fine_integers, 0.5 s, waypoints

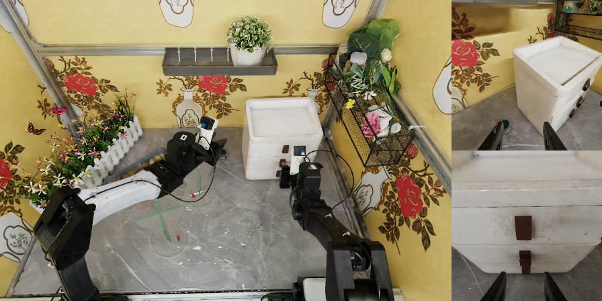R 397 -305 175, 93 3 -37, 3 -100 -1, 41. L 437 -65 272, 78 -59 -20, -61 -80 -1, 40. Camera -138 -71 894, 64 -2 -76, -2 -100 1
39748,-30528,17504,-25728,-302,-17539,4056,43706,-6469,27195,20548,-7047,16786,3993

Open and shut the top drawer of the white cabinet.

40406,-30547,18344,-25664,-591,-17676,3952,44181,-15078,27364,19603,-8255,15813,3474
